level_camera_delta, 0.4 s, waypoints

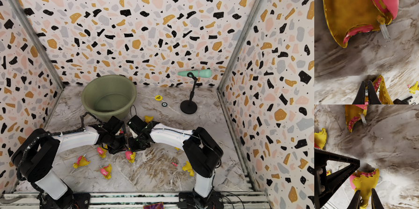R -95 812 387, -40 91 5, 86 36 36, 16. L -145 844 404, 40 91 11, 83 -41 37, 3. Camera 876, 2 76 65, 100 -3 0

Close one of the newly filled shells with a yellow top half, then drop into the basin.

R495501497500497502501 L498500505503501501497
